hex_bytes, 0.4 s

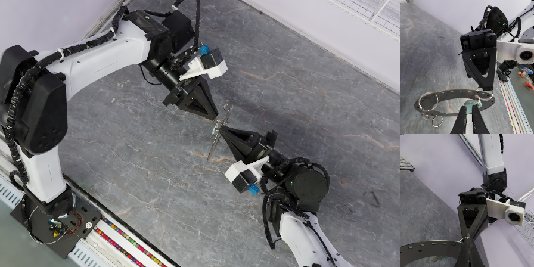R 53 587 169, -82 -12 55, 44 -74 50, 2. L 23 599 216, 71 27 -65, -46 -52 -72, 6. Camera 769, 0 96 27, 100 0 0

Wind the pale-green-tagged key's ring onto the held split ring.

8007FC7FE7F77FF80BFFF7FC8018008087FC7F5ED1
